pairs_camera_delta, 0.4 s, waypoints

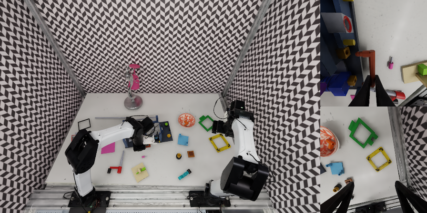R 344 144 801, 8 42 90, 97 19 -18, 90. L -119 247 879, 0 62 79, 18 77 -61, 10. Camera 880, -1 -63 -77

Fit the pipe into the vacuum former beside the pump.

R: position x=+0 y=-1 z=+0 rotation rx=-0.3 ry=-0.6 rz=-0.3 | L: position x=-2 y=-2 z=+10 rotation rx=-0.1 ry=+0.2 rz=+0.7 grip=-10
